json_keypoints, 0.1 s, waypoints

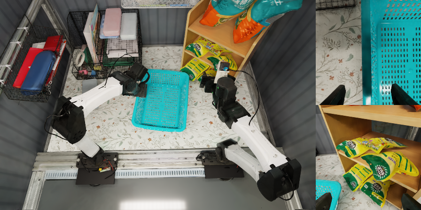R 318 -261 255, 96 -7 -27, -9 -100 -3, 90. L 319 102 130, 41 -7 -91, -16 -99 0, 60. Camera -186 -5 936, 46 1 -89, -2 -100 -2
{"right": {"points": [202.6, -252.2, 286.9, 322.7, -206.5, 256.8, 313.2, -315.8, 253.1]}, "left": {"points": [269.2, 110.2, 239.3, 312.6, 62.5, 130.6, 325.4, 141.1, 130.3]}}

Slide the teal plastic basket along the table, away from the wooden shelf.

{"right": {"points": [202.6, -252.2, 287.0, 322.7, -206.5, 256.9, 313.2, -315.8, 253.2]}, "left": {"points": [267.1, 111.4, 200.4, 311.6, 71.5, 91.5, 321.9, 134.8, 91.4]}}
